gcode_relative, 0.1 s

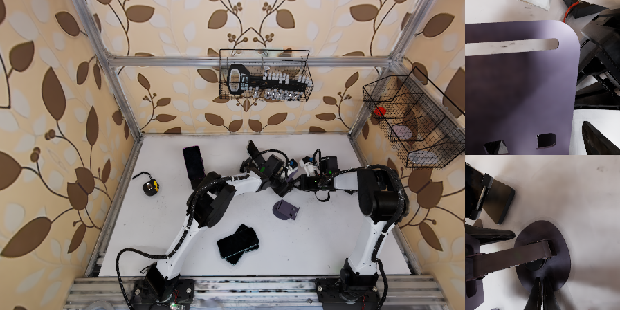R 416 -196 15, 40 65 -64, 26 -76 -60, 0. L 414 -154 29, 37 -61 -70, -86 -51 -1, 79. Camera -162 77 885, 65 -1 -76, -1 -100 0

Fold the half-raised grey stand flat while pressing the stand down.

T1 G91 G1 X0.0 Y0.0 Z0.0 A0.1 B0.3 C0.1 S0.0
T2 G91 G1 X-1.2 Y1.7 Z-1.3 A-3.2 B-1.7 C0.3 S79.1
